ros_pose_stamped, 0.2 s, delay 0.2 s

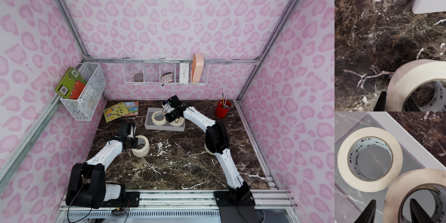R 498 36 72, 39 33 -86, 64 -77 0, 46. L 304 273 64, 45 -5 -89, -13 -99 -1, 24. Camera -115 58 880, 64 -1 -77, -1 -100 0
right_pose: {position: {x: 0.4984, y: 0.0360, z: 0.0722}, orientation: {x: -0.907, y: -0.327, z: -0.250, w: 0.092}}
right_gripper: {position: 0.0463}
left_pose: {position: {x: 0.3041, y: 0.2726, z: 0.0644}, orientation: {x: 0.970, y: -0.063, z: 0.234, w: 0.012}}
left_gripper: {position: 0.0243}

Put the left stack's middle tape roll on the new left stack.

right_pose: {position: {x: 0.4986, y: 0.0347, z: 0.0678}, orientation: {x: -0.907, y: -0.325, z: -0.250, w: 0.090}}
right_gripper: {position: 0.0000}
left_pose: {position: {x: 0.3048, y: 0.2729, z: 0.0620}, orientation: {x: 0.971, y: -0.063, z: 0.232, w: 0.013}}
left_gripper: {position: 0.0418}
